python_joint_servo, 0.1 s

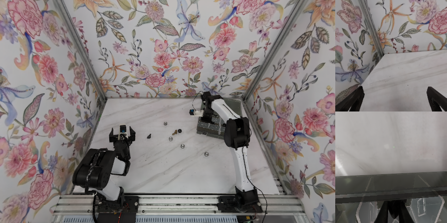R joints 13 141 125 -67 0 -62, 494 -197 39, 11 2 -99, 96 -28 10, 16. L joints -7 91 11 77 -23 12, 361 329 143, 96 29 -5, 27 -94 -23, 95. Camera -126 57 890, 64 0 -77, 0 -100 0
right.servo_j([0.227, 2.466, 2.188, -1.173, 0.007, -1.081])
right.gripper.move(0.016)
left.servo_j([-0.117, 1.596, 0.199, 1.345, -0.402, 0.210])
left.gripper.move(0.095)

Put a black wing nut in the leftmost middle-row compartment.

right.servo_j([0.219, 2.475, 2.207, -1.165, 0.004, -1.088])
right.gripper.move(0.000)
